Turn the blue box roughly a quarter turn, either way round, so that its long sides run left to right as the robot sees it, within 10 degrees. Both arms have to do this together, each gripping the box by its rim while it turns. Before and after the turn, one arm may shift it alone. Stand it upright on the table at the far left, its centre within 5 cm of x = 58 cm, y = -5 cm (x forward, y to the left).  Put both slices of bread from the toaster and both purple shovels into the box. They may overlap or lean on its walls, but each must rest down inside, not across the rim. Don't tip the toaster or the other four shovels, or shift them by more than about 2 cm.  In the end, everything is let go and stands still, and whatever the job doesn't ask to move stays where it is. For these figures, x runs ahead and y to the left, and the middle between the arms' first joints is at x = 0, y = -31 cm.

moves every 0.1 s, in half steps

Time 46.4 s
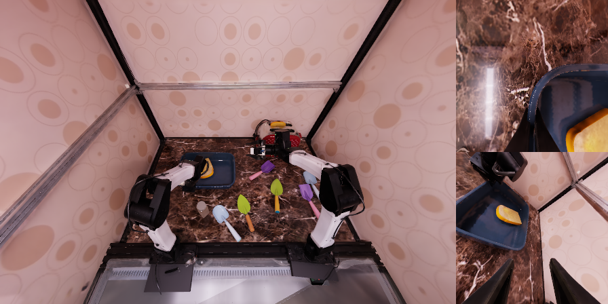C551 R534642377410534528496431572053 L449685340449585510499487599004

R557466497485512514500
R559468496483512515500
R572470498479514515500
R557472497484512512500
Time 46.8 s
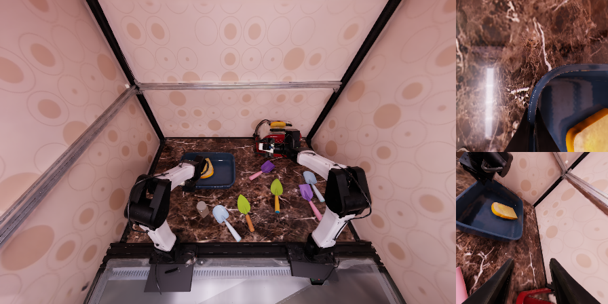C551 R545640380412532535507436576053 L449685340449585510499487599004

R558472499482512513500
R557476500481512514500
R566476504476514515500
R554478500480512513500
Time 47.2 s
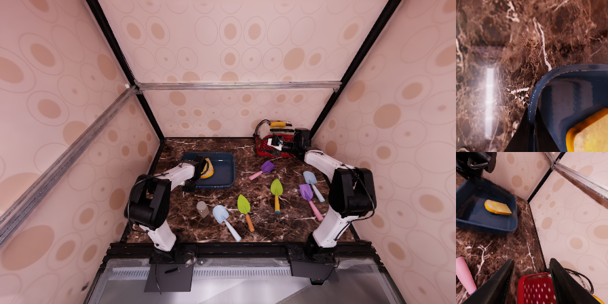C551 R557639384414531541517442580053 L449685340449585510499487599004

R555474506480512513500
R554468511481512514500
R562464520481514514500
R549472514484512512500
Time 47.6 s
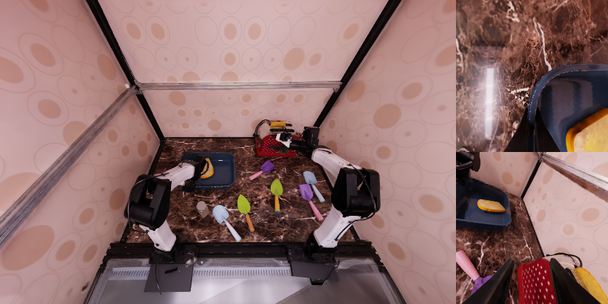C551 R568635388418531548528448581053 L449685340449585510499487599004

R549482519481512514500
R550494523474512516500
R562492535473516517500
R547496527478512514500
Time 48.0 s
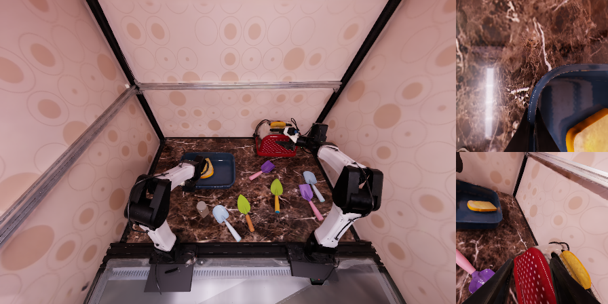C551 R578633393421530553538455581053 L449685340449585510499487599004

R549500526476514515500
R548500532473514514500
R558496544472516515500
R546500533475514513500
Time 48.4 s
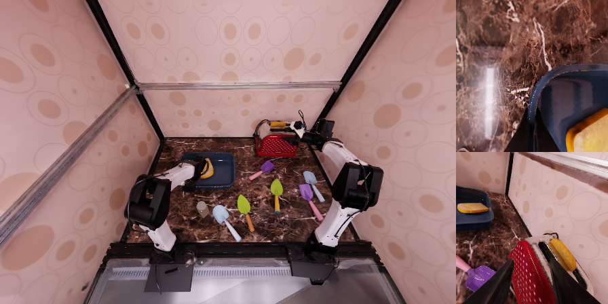C551 R587631400424531558547463580053 L449685340449585510499487599004

R551504532473516514500
R552508534472516515500
R563502548472520515500
R550508535475516513500
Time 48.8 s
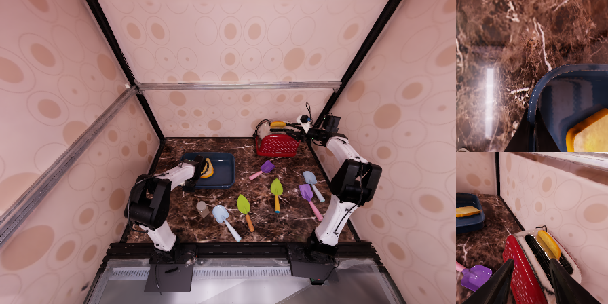C551 R597630407428532562555472579053 L449685340449585510499487599004

R548514539475518513500
R543518546473518514500
R546516559473520514500
R536518543475518513500
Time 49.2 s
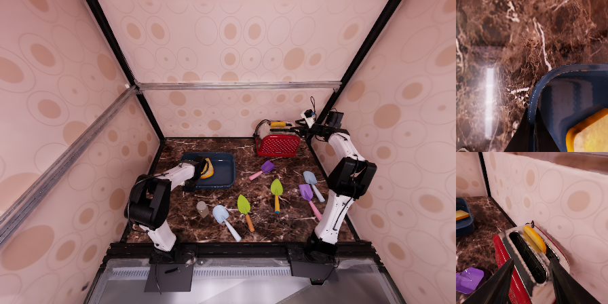C551 R605630416432533566563480575053 L449685340449585510499487599004

R517528534476514510500
R497532530480510510500
R488532533485506507500
R486534530487504506500
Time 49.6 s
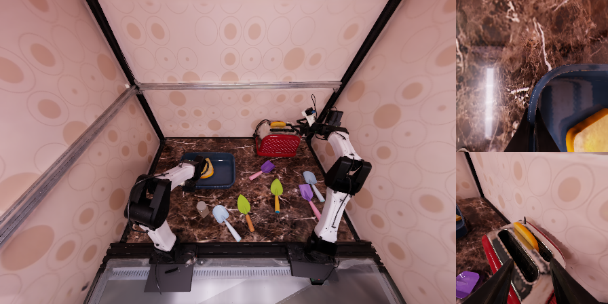C551 R608633421435535568568486572053 L449685340449585510499487599004

R479528527489502505500
R476522522491502505500
R476518518491502505500
R478516518493500504500
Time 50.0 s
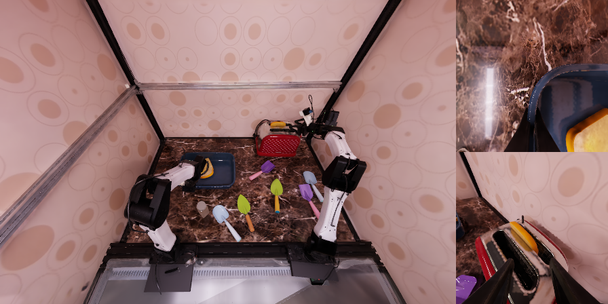C551 R607635424436536568569489571053 L449685340449585510499487599004

R480516522495500503500
R479518520493500504500
R481520512491500505500
R481516507493500504500
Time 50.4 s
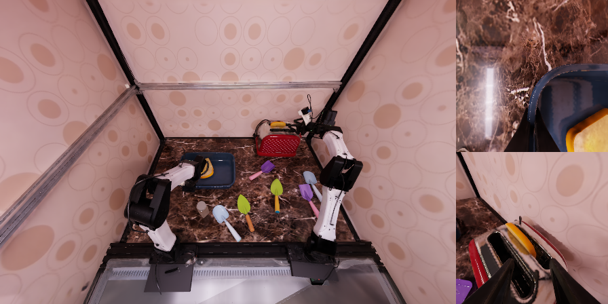C551 R607636426437536568570489571053 L449685340449585510499487599004

R483512503493498504500
R483510503495498503500
R482510502
R482512502495498503500
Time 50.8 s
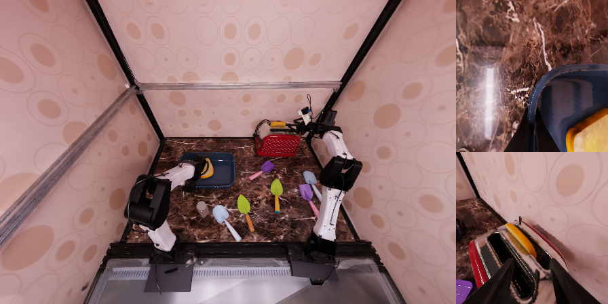C551 R606636426436536568570490571053 L449685340449585510499487599004

R484512501
R489512502
R496510500
R502504499
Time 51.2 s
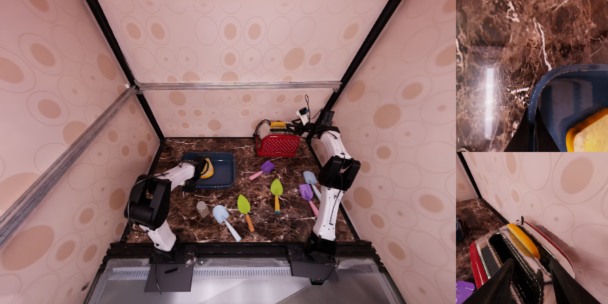C551 R604638427435537567569492572053 L449685340449585510499487599004

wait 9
R491506512
R481514523
R481516526
R473522529
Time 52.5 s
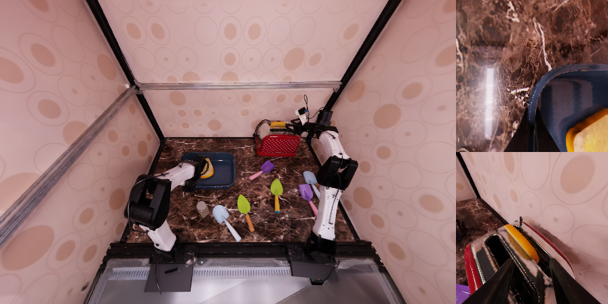C551 R603639429436537567570492571053 L449685340449585510499487599004

R474522526
R475516525
R480514522
R482512520
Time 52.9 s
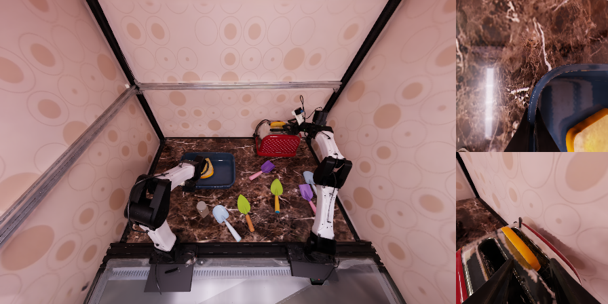C551 R600641432436537567569491571053 L449685340449585510499487599004

R483514518
R483516518
R482518516497502499500
R484514512
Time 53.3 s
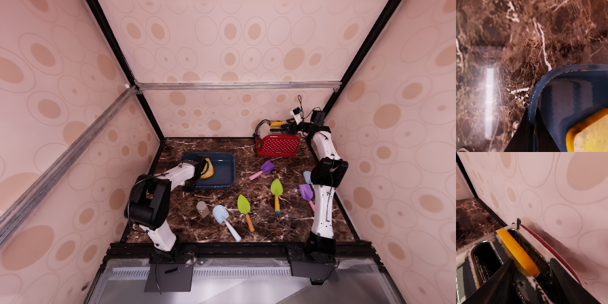C551 R599642434436537567570491571053 L449685340449585510499487599004

R486512508
R490506506
R493506507
R493506507
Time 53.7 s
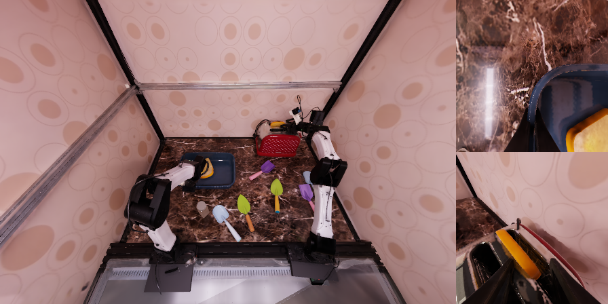C551 R598642434437537568570491571053 L449685340449585510499487599004

R491508505
R492508503
R494506501
R497506502
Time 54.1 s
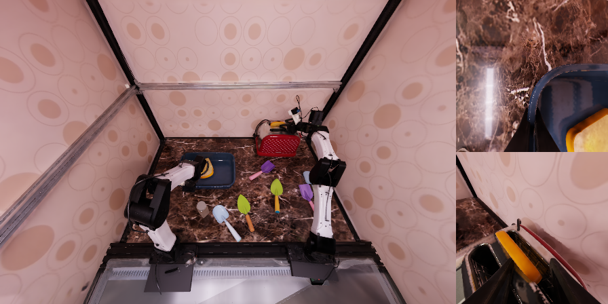C551 R597643435436538567570491571053 L449685340449585510499487599004

R500506500
hold
hold
R502496499
R502496499
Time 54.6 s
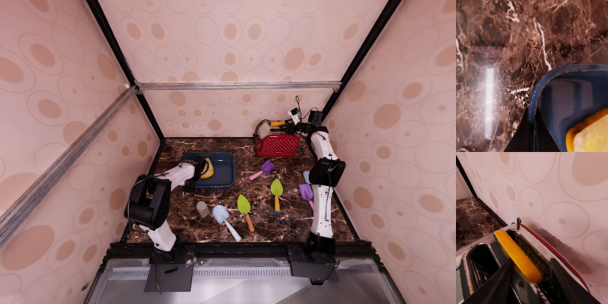C551 R597644435436538567570492571053 L449685340449585510499487599004

R502496499
hold
hold
hold
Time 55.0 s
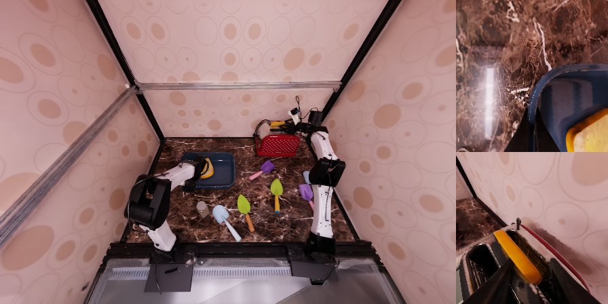C551 R597644435436537567570492571053 L449685340449585510499487599004

hold
R500498500500500500495
R500500500500502500495
R500498500500502500492
